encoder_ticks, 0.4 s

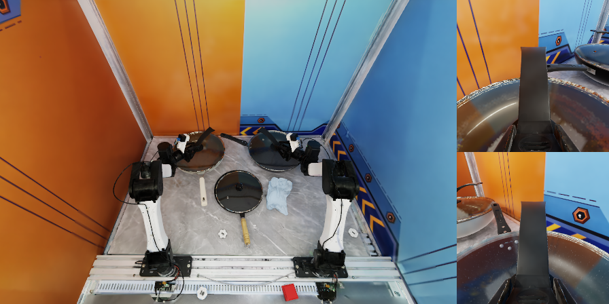R joints -4 130 74 46 -52 -8, 556 -216 133, 68 73 -10, 73 -68 1, 36. L joints 7 126 70 46 49 8, 549 243 137, 73 -68 -12, -68 -73 0, 36. Camera -145 43 885, 66 2 -75, 1 -100 -1
2000,3531,2887,2575,1462,1956,36,2126,3484,2845,2570,2609,2138,36

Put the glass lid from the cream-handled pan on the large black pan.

2000,3465,2919,2439,1468,1950,0,2124,3406,2882,2418,2597,2156,0
